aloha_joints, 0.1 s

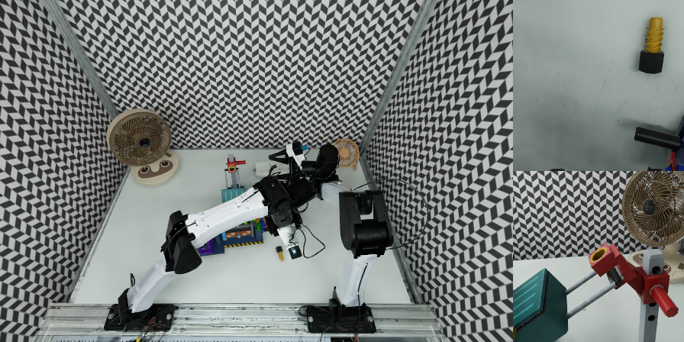R joints 4 109 65 50 -83 6, 408 -104 254, 4 100 0, 100 -4 -1, 92. L joints -63 136 138 -78 0 102, 232 -148 155, 9 -21 -97, -25 94 -23, 39. Camera -114 -60 871, 64 1 -77, 1 -100 -1
[-1.097, 2.376, 2.403, -1.369, 0.002, 1.784, 0.42, 0.071, 1.910, 1.142, 0.878, -1.456, 0.101, 0.99]

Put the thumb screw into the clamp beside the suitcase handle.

[-1.106, 2.503, 2.429, -1.428, -0.016, 1.793, 0.41, 0.071, 1.910, 1.142, 0.878, -1.456, 0.101, 1.00]
